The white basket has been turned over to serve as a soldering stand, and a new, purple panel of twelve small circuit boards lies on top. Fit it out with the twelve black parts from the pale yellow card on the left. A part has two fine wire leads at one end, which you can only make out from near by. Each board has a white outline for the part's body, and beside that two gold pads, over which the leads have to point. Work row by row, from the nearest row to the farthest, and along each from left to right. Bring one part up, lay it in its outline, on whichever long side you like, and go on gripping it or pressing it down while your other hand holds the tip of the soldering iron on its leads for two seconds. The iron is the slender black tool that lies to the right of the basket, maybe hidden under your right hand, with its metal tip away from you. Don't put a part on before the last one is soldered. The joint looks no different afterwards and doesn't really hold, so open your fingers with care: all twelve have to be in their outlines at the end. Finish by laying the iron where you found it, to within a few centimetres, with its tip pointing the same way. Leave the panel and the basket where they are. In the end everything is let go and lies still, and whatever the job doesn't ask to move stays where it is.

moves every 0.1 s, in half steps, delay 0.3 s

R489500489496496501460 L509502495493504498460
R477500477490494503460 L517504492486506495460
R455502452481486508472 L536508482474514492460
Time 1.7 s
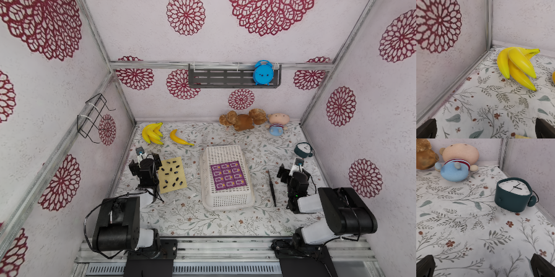C550 R613700371532530590595493469092 L421685376452526584587504548093

R436508434472480509493 L551506478465520487467
R424532415460476514500 L570510473452528484475
R419558403447474513500 L579520464441532480491
R429584403443476511500 L584536452430534479500
R439590408442478510500 L587548442424534478500
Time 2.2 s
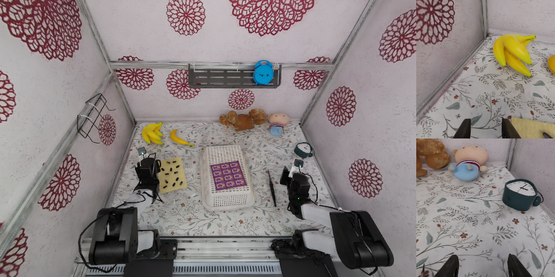C550 R606694366524533591597494476047 L425686373458537583590507543026

R455584423449484507500 L583548438426532479500
R462570435459488506500 L579544436428530480500
R473548452472492507500 L567542440435526482500
R480530468481494508500 L560536443441522483500
R490518480488498504500 L551528448452518484500
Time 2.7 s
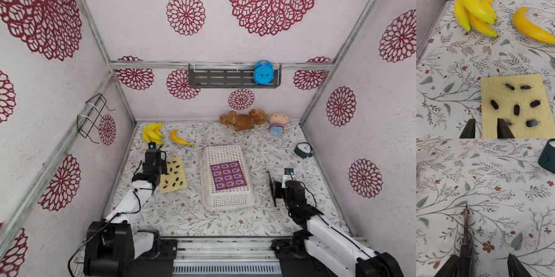C550 R591705350506559581600496495047 L442688367482571568598508517021

R493512488492498503500 L545518457459516486500
R494504495 L534510466470512491500
R496502498 L529506475477510493500
R496500498 L519502482485506494500
L511498489491504495500
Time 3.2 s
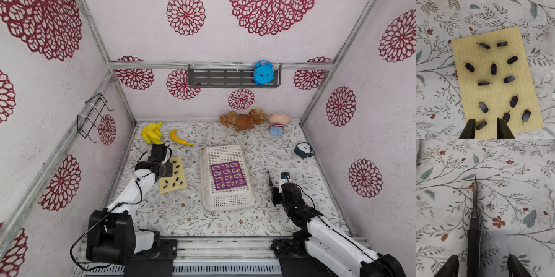C550 R589709346503565576600498498047 L450692361494587548600504505021

L508494494495502496500
L506492498
L506492501
L506492501
L504494502
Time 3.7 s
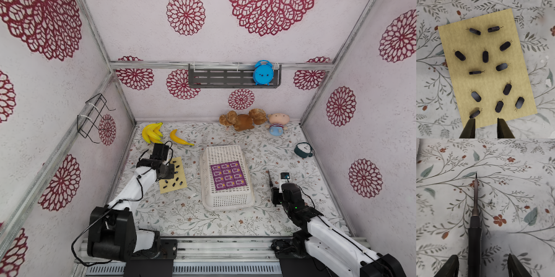C550 R589709346502566575600499498047 L452694358497591542600502502021

L504498499
hold
hold
hold
hold
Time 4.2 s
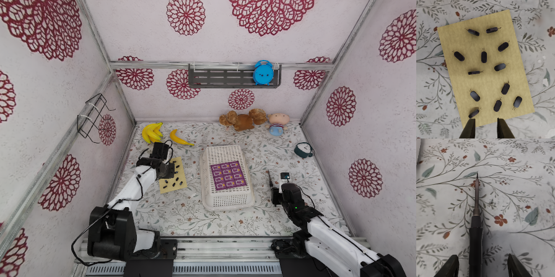C550 R589709346502566576600499498047 L453693358498591541600501501021

hold
R496502505500500500488 L506514501500508500500
R493504511500500500488 L513528500500518500500
R488514517501500502493 L526556500500536500500
R484518525 L534582499500552500500
R487518525508502501500 L537590499500556500500
